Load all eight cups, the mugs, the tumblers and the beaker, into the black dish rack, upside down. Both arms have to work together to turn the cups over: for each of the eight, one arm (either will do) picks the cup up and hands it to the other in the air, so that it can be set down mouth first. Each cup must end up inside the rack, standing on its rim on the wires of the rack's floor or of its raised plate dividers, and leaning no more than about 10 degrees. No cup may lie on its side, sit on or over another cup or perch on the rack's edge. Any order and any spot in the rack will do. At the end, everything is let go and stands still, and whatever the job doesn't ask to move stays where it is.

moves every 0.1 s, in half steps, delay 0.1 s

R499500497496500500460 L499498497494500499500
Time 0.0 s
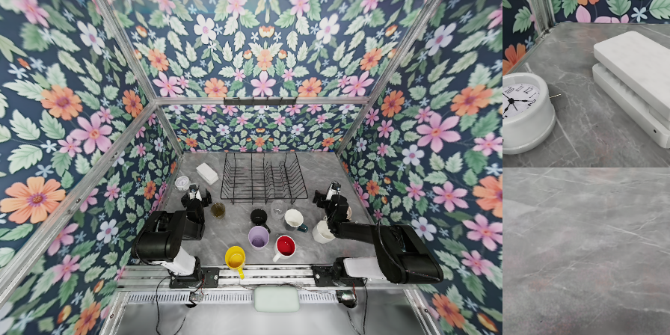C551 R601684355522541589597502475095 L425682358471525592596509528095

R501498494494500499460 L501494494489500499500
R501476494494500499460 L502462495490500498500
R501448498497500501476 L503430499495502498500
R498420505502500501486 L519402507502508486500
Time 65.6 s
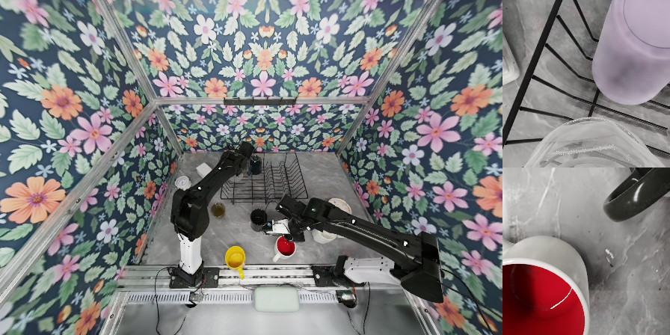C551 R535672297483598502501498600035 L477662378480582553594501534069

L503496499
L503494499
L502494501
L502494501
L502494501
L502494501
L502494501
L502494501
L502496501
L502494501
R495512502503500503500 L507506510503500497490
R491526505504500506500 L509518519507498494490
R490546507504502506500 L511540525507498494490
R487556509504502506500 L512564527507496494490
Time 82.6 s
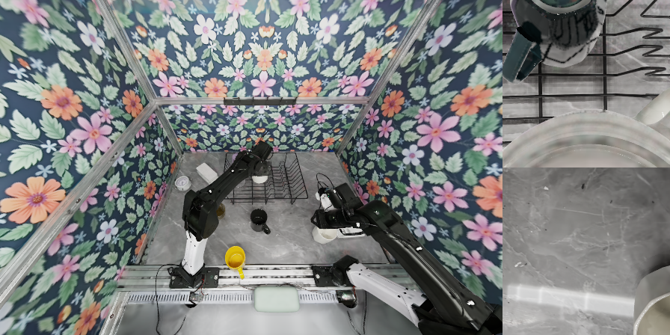C551 R567658308481594527598517510036 L510659374513586550599486499086

R541528464480498471500 L459528499491498529490
R534530465480500477500 L462526491491498524490
R530532468480500482500 L465526490491498520490
R529536465480500482500 L468528492492496518490
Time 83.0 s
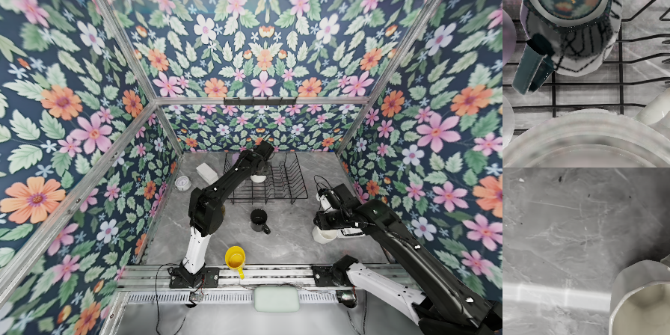C551 R569659307487595527599511511036 L508662375507587549600492499086

R529542465480500482500 L470534493492496518490
R527544464478500481500 L470534493492498518490
R525538465479500484500 L471530491493498516490
R523530469482500487500 L473526492492498514490
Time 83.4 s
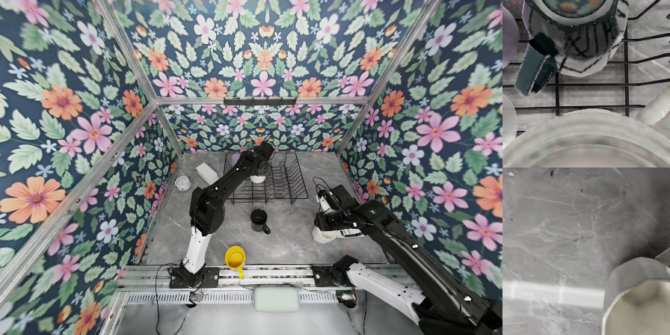C551 R570661306489596525599509511036 L508663376506587549600494499086

R523530469482502487500 L472526489492498514490
R523528469482502487500 L472524489492498514490
R522528471482502487500 L472524489492498514490
R521524472483502488500 L472524489491498516490
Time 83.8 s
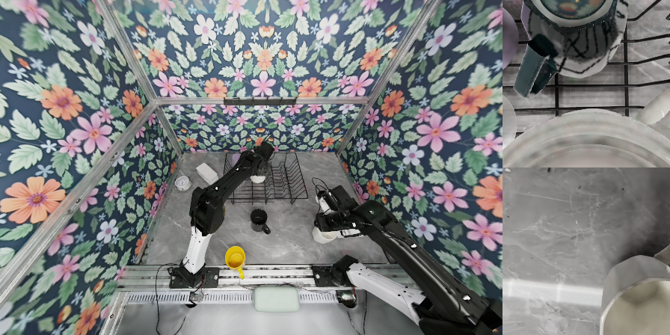C551 R570662306490597524599507511036 L508663376506587549600494499086

R517518477486502492500 L472524489492498514490
R512510483490500493500 L476520489492498512490
R507504490495500498500 L483512490494498508490
R502502495 L492504494496498505490
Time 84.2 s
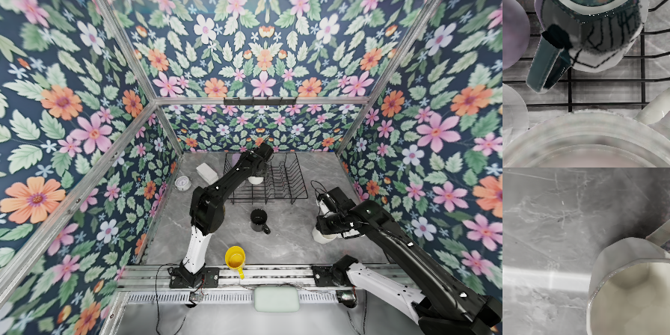C551 R572664303494598518599504511036 L505666375502588547600498500086

L497502497
hold
L504494502
L504492502
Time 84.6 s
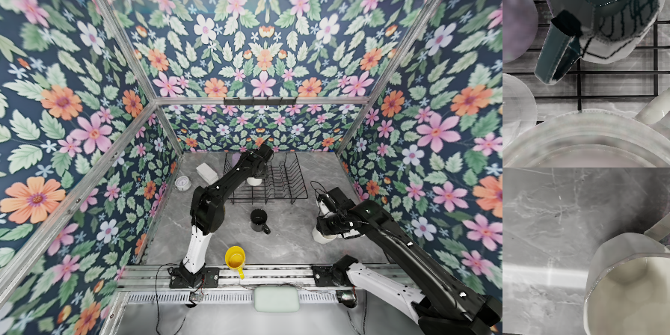C551 R572664302495598517599504511036 L504667374499589545600501500086

L504492502
L504492502
L504492502
L504492502
L504492502
L504492502
L502494501
hold
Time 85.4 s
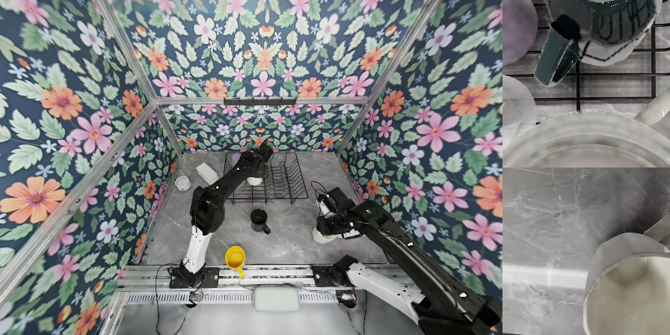C551 R572664302494598518599504511036 L505666375500589546600500500086

hold
hold
R494514508502500501500 L509514509499500497490
R490526517505500502500 L518528517497498497490
R490548517 L528550530
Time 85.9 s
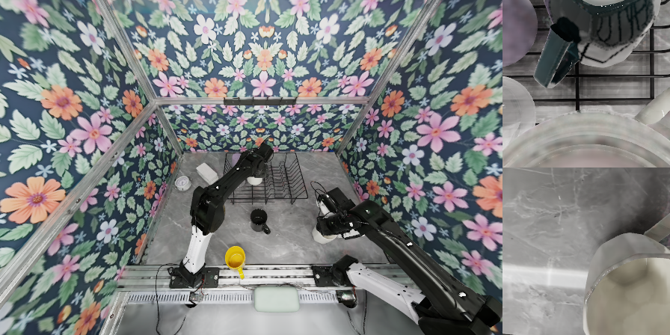C551 R572667302495598517599503511036 L505667376500589546600500501086

R489560519505500502500 L534572537
R491560516505500502500 L528576530
R490552513505500502500 L524566524
R490536513507500503500 L517542516501502494490
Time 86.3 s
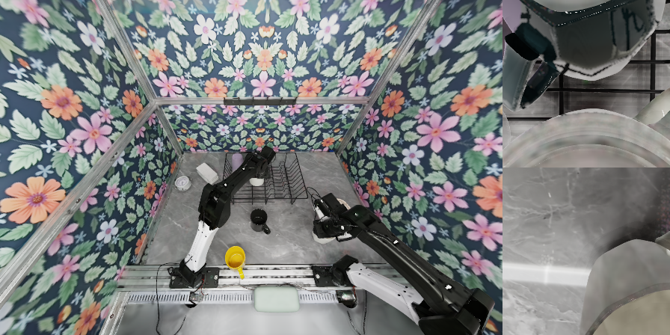C551 R573678302496599515599503511036 L508678380498590543600501502086

R492526512507500503500 L512530512502502495490
R493514510505500502479 L509530504
R494508508504500502479 L503532497
R495502506504502502474 L502528496496502498514
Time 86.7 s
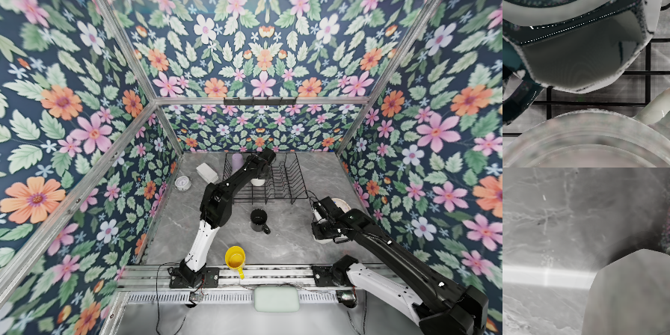C551 R572681303495599516599503511021 L509680381500589545600500501086

R496500505502502501484 L502520496496502498510
R497500503502502501493 L503514497497502497509
R497500503502500501494 L501516494
R497500503502500501494 L500518491494502499500
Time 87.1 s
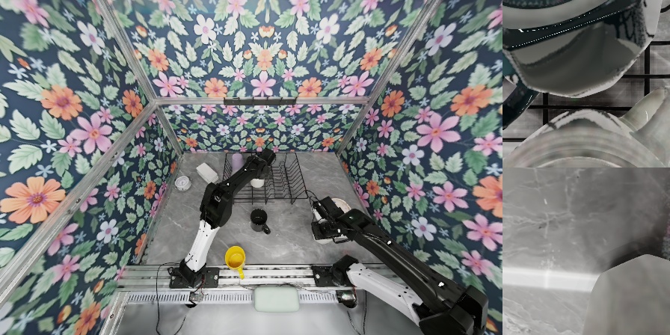C551 R572681303495598517599503511007 L510680382500589546600499502094

R497500503 L500518491494502499500
R491476505499500502494 L497506483491502500500
R485450509 L494494475490500502500
R469406523501502507494 L490466465488500503500
R457368542507502510494 L488436455487500505500
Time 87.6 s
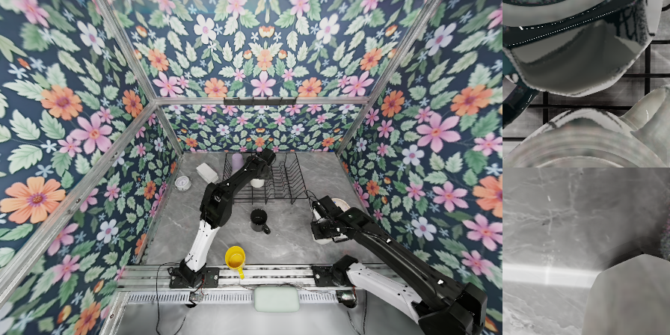C551 R571679303495599515599504511007 L510680381500589545600499502094

R450350556517502521494 L495392449489500499500
R448356555522502530494 L496366441489500495500
R454372552525502538494 L495368425482498481500
R454382554526502540494 L492386413474494470500
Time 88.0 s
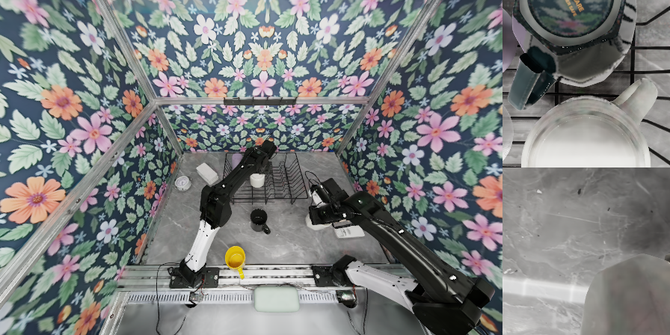C551 R562658313483595525598515512007 L510663379503589546600495503094

R456396561527502541494 L483430411467492467500
R451402568529500542494 L486450421465492466500
R456412568531498538494 L485462436470492469500
R453408578536498541494 L489470447471492467500
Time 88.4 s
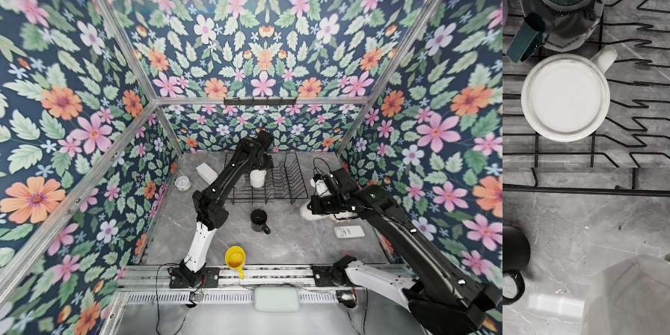C551 R557647320467589532594531511007 L509649370518591538597477509094

R449402587542496543494 L496474450472492465500
R451402588543496541494 L499478453473494468500
R448396595546496543494 L500476456474494466500
R448388599549494547494 L502474457473494463500
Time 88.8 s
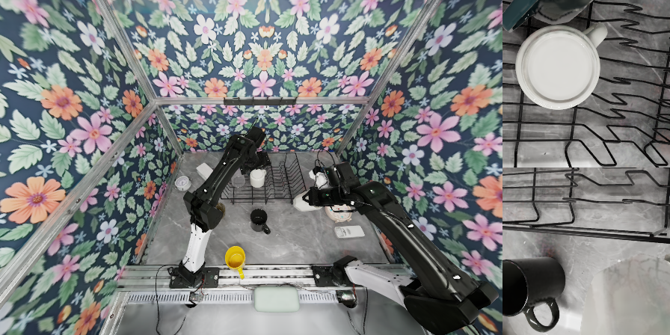C551 R552642328456580539589543513007 L508645367530590530592464517094

R454390591548494544494 L503478460476494467500
R452388595551494547494 L504472462475494462500
R449388598554492551494 L507468461473494459500
R454400580549492542494 L506472468476496465500
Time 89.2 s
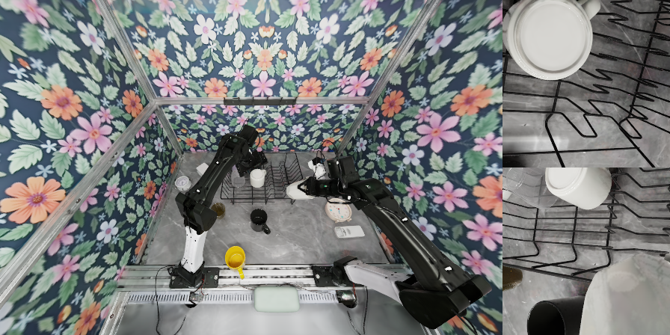C551 R548636339443566549581556518007 L507643363543588522584452526094

R454414576550490545494 L507470466475494462500
R453418573552488550494 L509472462473494459500
R453428569555486554494 L508468458469494453500
R454428562555486554494 L507460461469492448500
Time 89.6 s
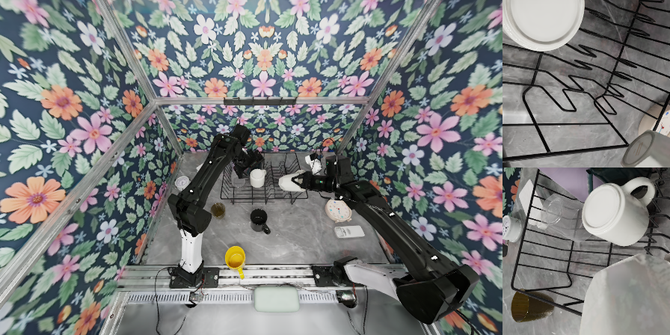C551 R543637346434554552572566522007 L506641360554583517575444535094

R454424547557484553494 L508456464468492446500
R457420535559482553494 L510454463466494445500
R461410522560482552494 L512454464466494445500
R466404513560482552494 L512454464463496446500
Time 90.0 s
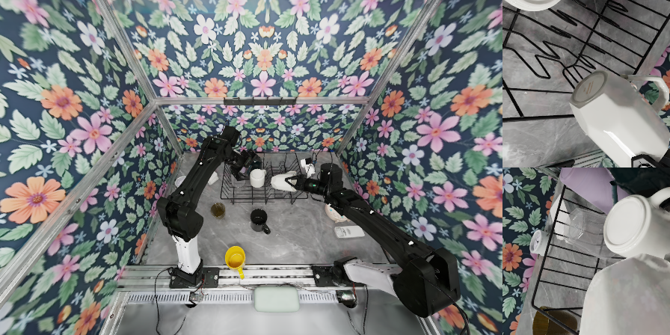C551 R538645351424537553557577528007 L504637357570571511558435549094

R473390501563482551494 L511452466463496446500
R476380491564482551494 L511450467464498444500
R481374480565482550494 L512454468463498446500
R485372475563482549494 L515456472467500447500
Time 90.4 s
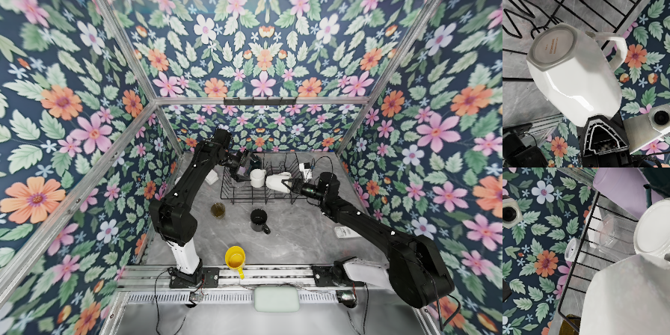C551 R535647350416515552538585537007 L504633355585553505538434565094

R492376479559486538494 L517460477475502458500
R495384482555490529494 L520470481483504470500
R500394487549494522494 L518478484488506479500
R501408489544496518494 L519486482490506484500
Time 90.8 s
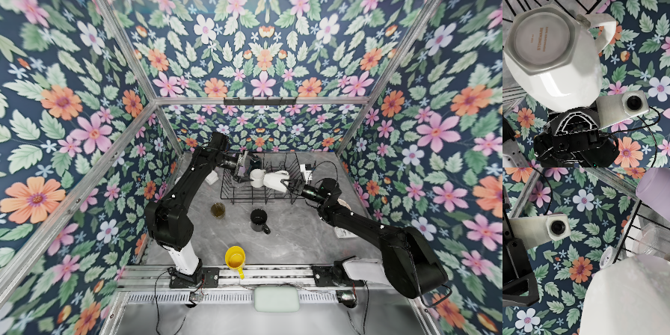C551 R534643348413501549526585545007 L505631355590542504527435571094

R501422489539498516494 L519494478490508489500
R502430492535498514494 L519498478492508490500
R502432492534498511494 L522498477492508490500
R501430494534500511494 L518496475491508491500
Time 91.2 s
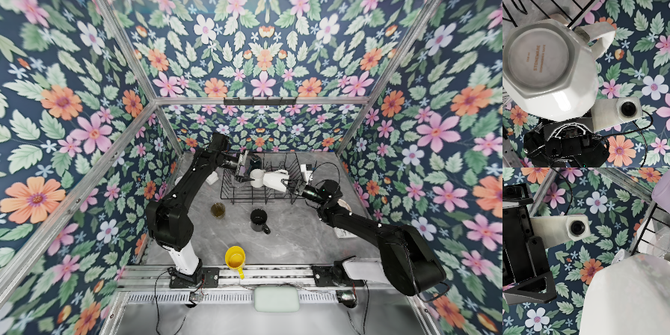C551 R533641347412497547522585547006 L507632355591540504525436572094

R502428495535500510494 L513490477493508492500
R502428495535500510494 L508486477495508491500
R502428495535500510494 L508486477495508491500
R502430496535500510494 L508488477495508491500
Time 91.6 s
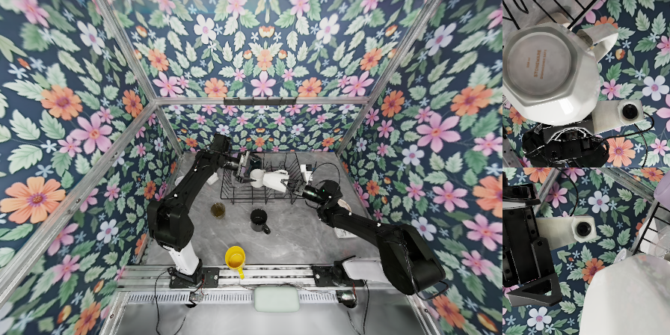C551 R533641347412496547521585548006 L508633355592540504525436573094

R502434496533502509494 L507488475494508493500
R502440496530502507494 L506490478494508493500
R503450499523502506494 L506492483495506496500
R503458499520502505494 L503498488
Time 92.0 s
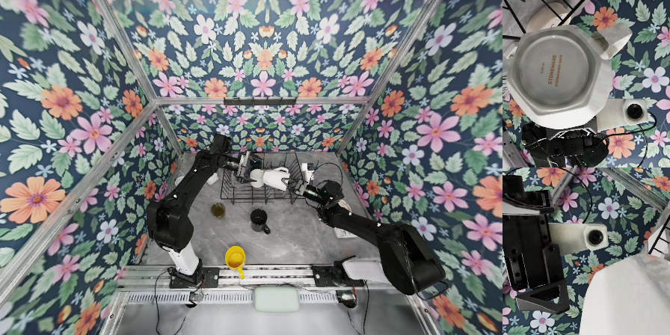C551 R533637347412491546520582554006 L508631353593537501525436573094

R502464501516502503494 L501502494
R502474501512502503494 L499504497
R502486501506502501494
R502496501
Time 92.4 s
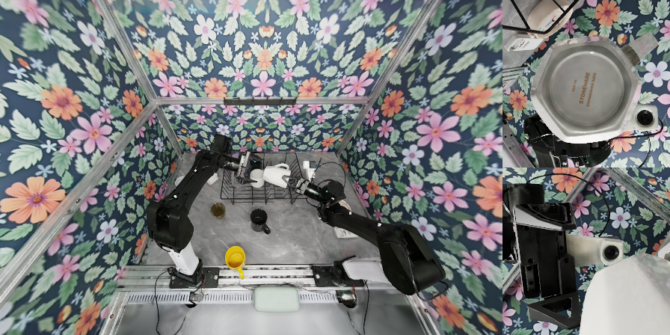C551 R533633346412486545518578560006 L509631352593536499525437574094

hold
hold
hold
L515500500491500505500
L530498496478500510500
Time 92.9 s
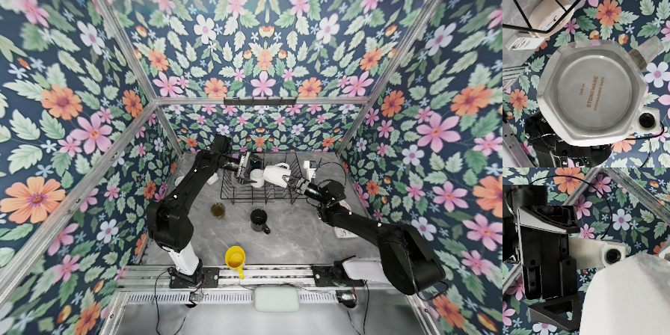C551 R533632346412485545518577561006 L509631352593537499526438574094

L549500503480500511500
L561518515482500510500
R499504502 L558548522484496510500
R500504500 L550558530490494508500
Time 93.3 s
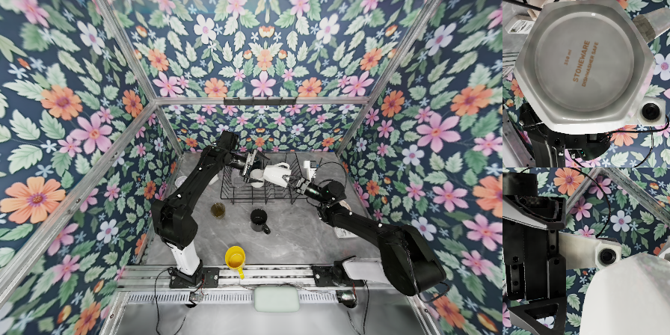C551 R534632347412486546519578560006 L518629349592538491530444577094

L538548533497492507500
L531546534500492504500
L526548534498492505500
L524552533498492505500
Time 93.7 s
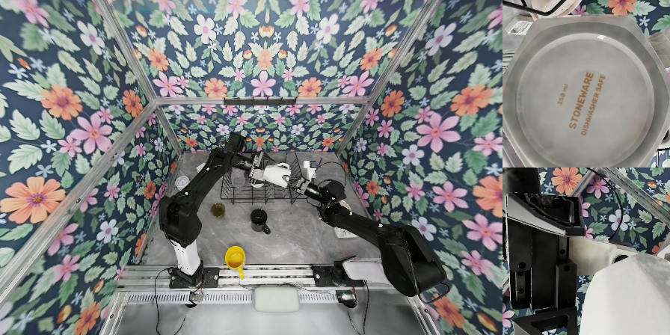C551 R534632347412486546519578560006 L522631350592538491530445578094

L523552531498494505500
L516546527498494505500
L514542526498494505500
L514544526498494505500
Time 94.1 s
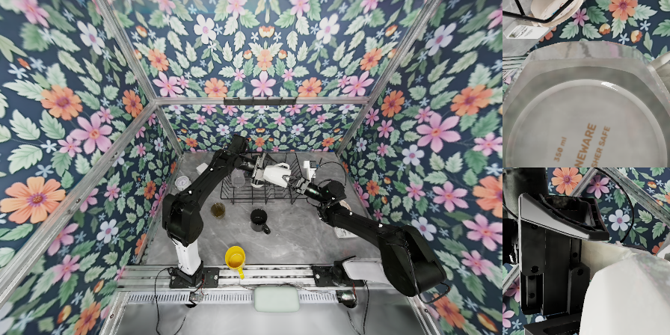C551 R534632347412486546519578560007 L524634351592538491530445578094

L517548525498494505500
L516548523497494507500
L514544522497496507500
L510540522498496505500
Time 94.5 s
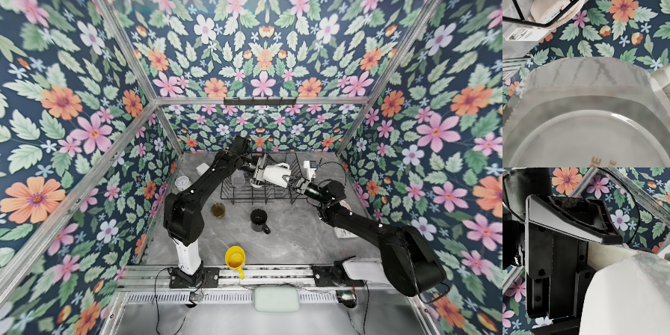C551 R534632347412486546519578560007 L526636351592538491530446578094

L508536521498496505500
L508532521499496506500
L508532521500496504500
L508530521500496504500
L506530520500494504500
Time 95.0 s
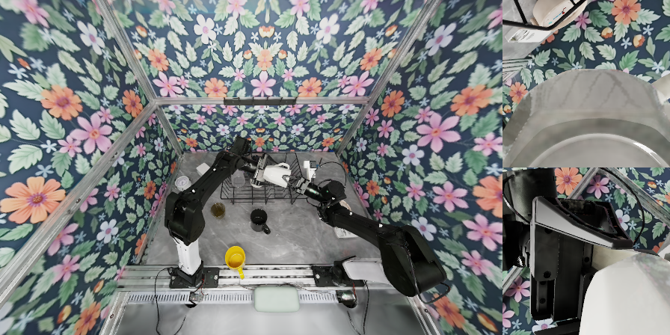C551 R534632347412486546519578560007 L526637352592539491530446579094

L505526518500496504500
L503518512
L502508505
hold
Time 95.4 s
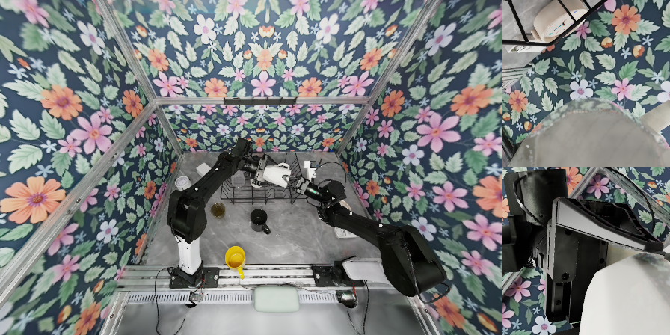C551 R534632347412486546519578560007 L527641354591541492530447579094

hold
hold
hold
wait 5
L498498499500500500460
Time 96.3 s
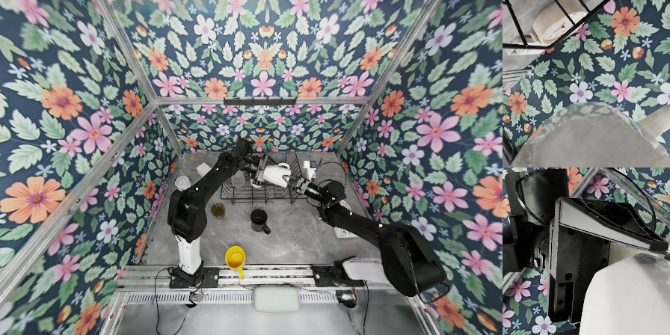C551 R534632347412486546519578560007 L527641354591541493530447579094

L498498499500500500460
L498496499500500500460
L498496499500500500460
L498498499500500500460
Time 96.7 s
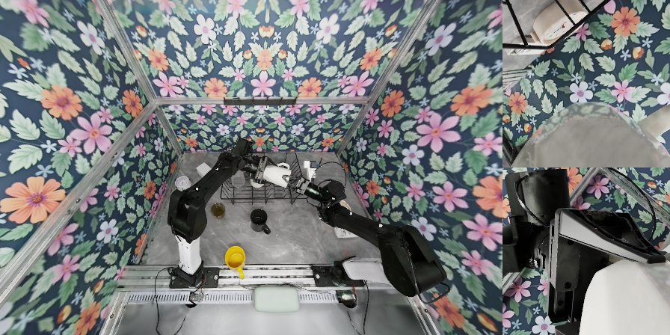C551 R534632347412486546519578560007 L527641354591541493530447579078

R500502500500498500526
R500502500500498500526
R500504500498498499519
R499516506492500498500 L503492499
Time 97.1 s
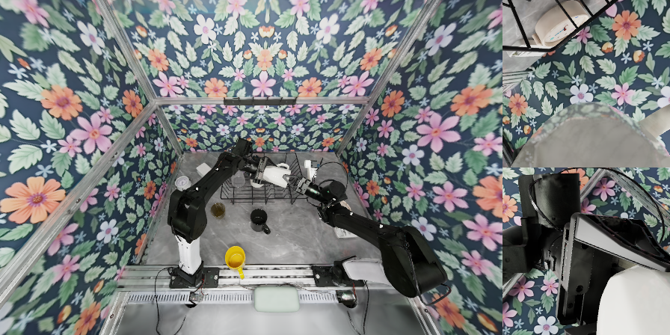C551 R534630346412484545518576562031 L527641354591542493530448580078

R499516506492500498500 L503492499
R498514505494500499500 L501492498
R526514492494498499500 L501492498
R552514478494496499500 L503494499
R561514473492496498500 L493504501510500507490
R555514470491496500500 L483514503517500516490
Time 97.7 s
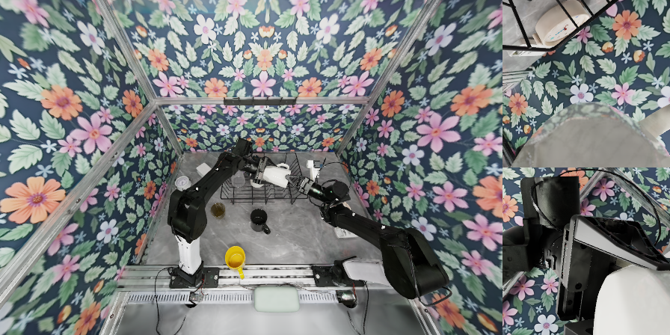C551 R538630345412484546519576562032 L527642354591542493530448580078

R541512459484490506500 L472522509529500529490
R537516449476488509500 L462522511537500535490
R521522444466486513500 L457512518544502538490
R505522445460486515500 L455506521548504540490
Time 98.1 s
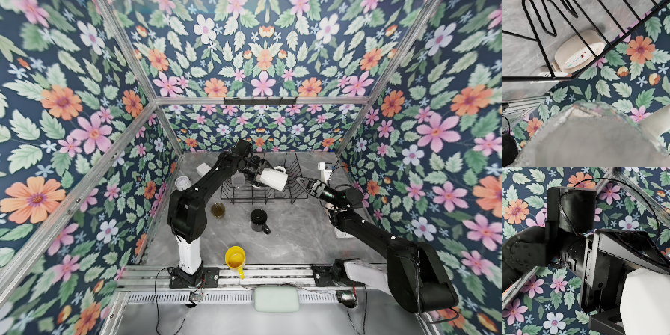C551 R546627340412481545515576563032 L523647354584554497538447576078

R491522452459484518500 L452496522550506540490
R486528458454484519500 L450492523550508540490
R481530460454484519500 L449490521549510542490
R479528460454484519500 L446486522549510542490
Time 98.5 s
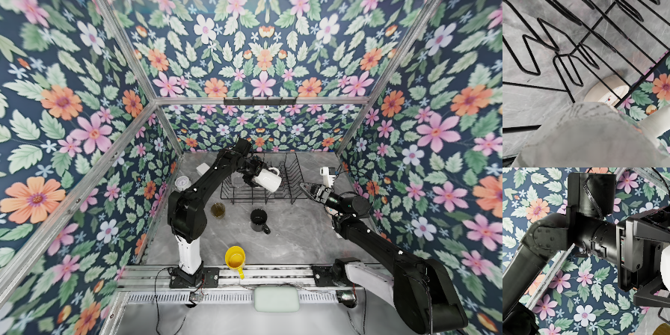C551 R546625331411478540503584554032 L515652357569572506553443563078

R480524462455486517500 L446480522548512544490
R482524468455488517500 L444474521548512544490
R484526473454490519500 L444466521548512544490
R482534476450490517500 L443464520548512544490
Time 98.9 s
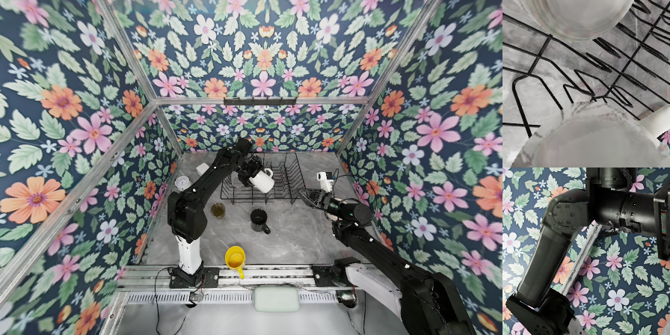C551 R542622322409474533491589546032 L508656359553584515569448551078

R482534481449490516500 L439456518547514546490
R482532481450490517500 L437448517549514547490
R484532482449490516500 L434446514548514548490
R483538484449490514500 L432446513546512549490
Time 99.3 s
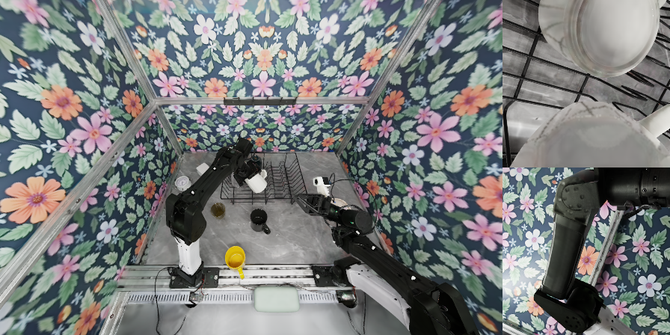C551 R539621315409469529480592533032 L501656360535590524583458537078

R487536490456492510540 L430450510545512551490
R487538494460494506540 L426458508541512554490
R492542507466498502540 L421470505539510555490
R495546515470500499524 L417478504535510558490
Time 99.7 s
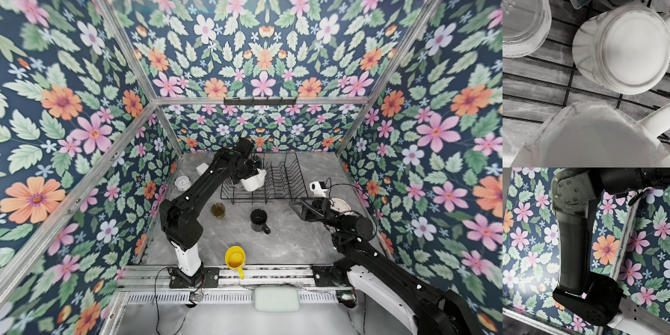C551 R537620310410466526473593525076 L494653359521592535592470526078

R497548521471502496513 L421494505530506554490
R497548521473502496500 L433502511528504546490
R498544519476504495500 L444504516525502538490
R498544519476504495500 L455496521524502529490
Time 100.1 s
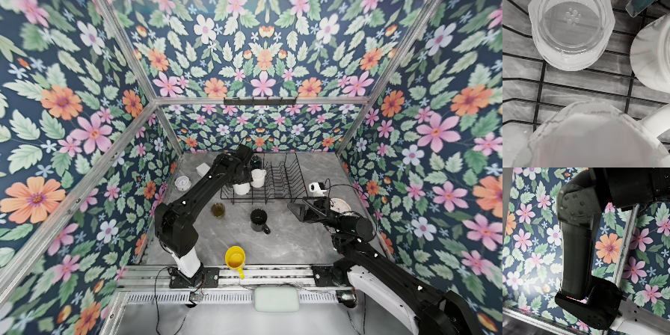C551 R537620310410466527472593522094 L485658356502592538598490519078

R497538516480502495500 L468488523523500522490
R498524510486502498500 L475482521522498514490
R498514505494500499500 L478480519521496512490
R497506501 L480482515519496511490
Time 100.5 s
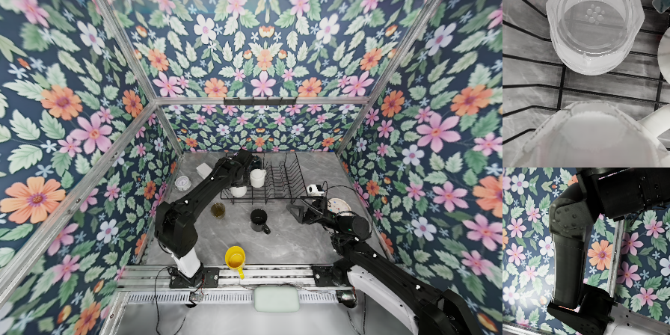C551 R537625313410470531473595514094 L483662356497592539599497516078

L478482514517496510490
R499496497 L479482512517496510490
R502494496 L479482512517496510490
R502494496 L480478515518496508490
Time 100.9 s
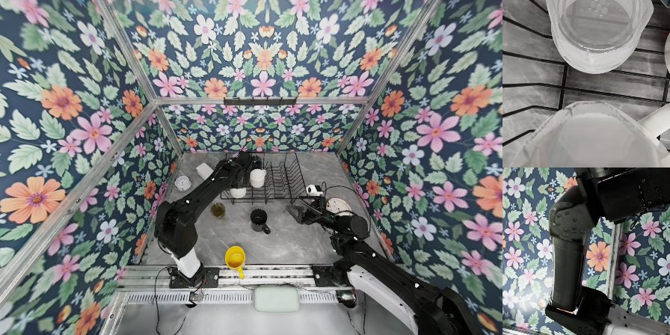C551 R537626313410471531474596512094 L482665356496592538599498516078

R502494496 L482472516518496508490
R502494496 L481468518520496509490
R501496498 L481466518520496509490
R501496498 L482468516518496508490
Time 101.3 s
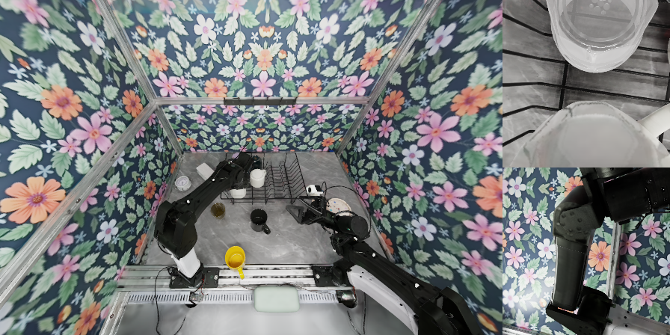C551 R537626313410471531473596513094 L482666356496592538599498516078

L480468515518496508490
L483472514516496507490
L486480511512496508490
L490492508507496508490
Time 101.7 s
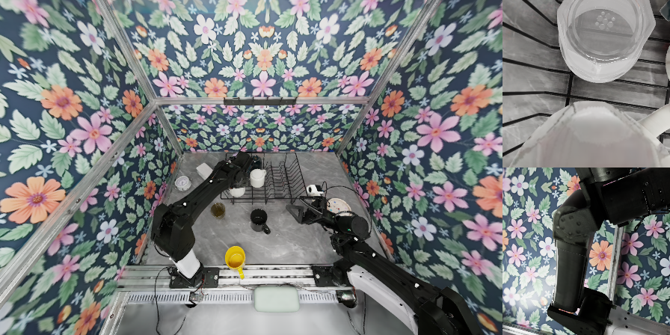C551 R537626313410470531473595514094 L481662357494590543599498517078

L493500506
L498502504
hold
L502504501
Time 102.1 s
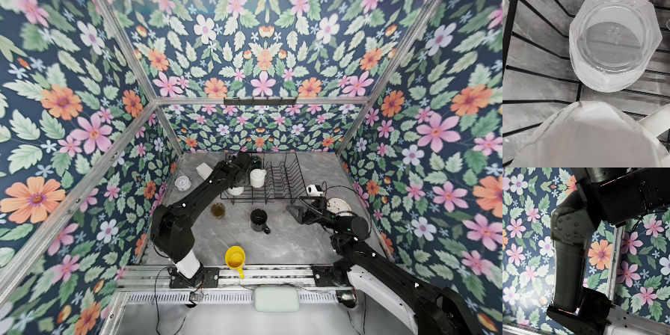C551 R537626313410470530473595513094 L479661358491588546598500518078

L502504501
L502504501
L502504501
L502504501
L502504501
L502504501
L502504501
L502504501
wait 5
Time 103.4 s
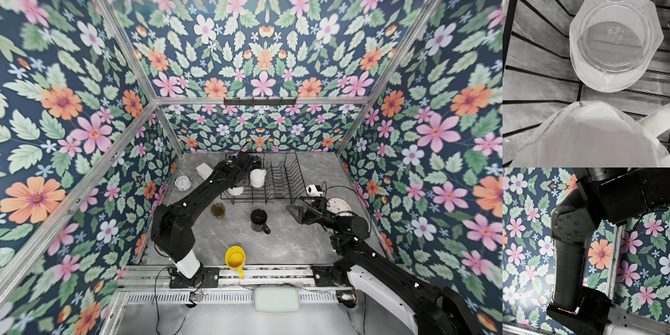C551 R537626312409470530473595513094 L480662358491589546598501518078

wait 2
L503510503502500496490
L506522507503498493490
L506546505503498493490
L504568500501498494490
L502570496
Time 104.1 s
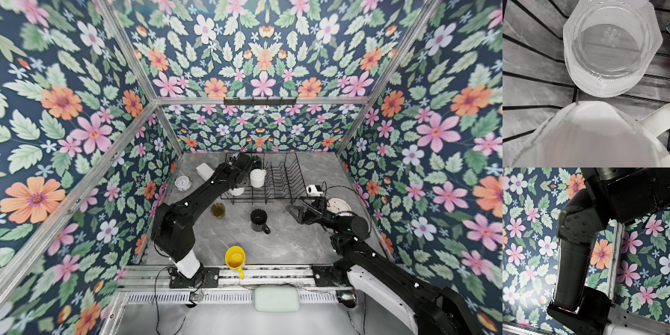C551 R537626312409470530473595513094 L480666359492588547598500519078

L503560499500500496490
L504544502
L505534502
L503526499499500497490
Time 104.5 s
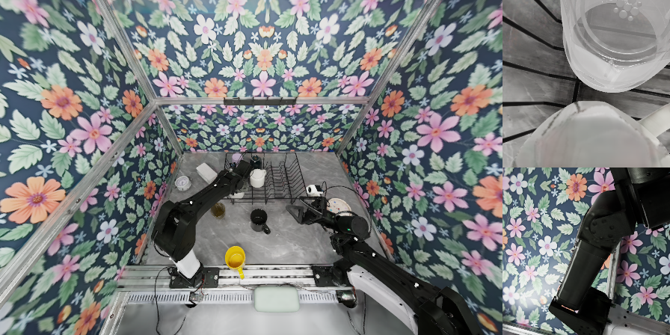C551 R537626312409470530473595513094 L480675358491588546598500519078

L500522496
L501518494496500498516
L499516493496500498516
L499516493496500498515
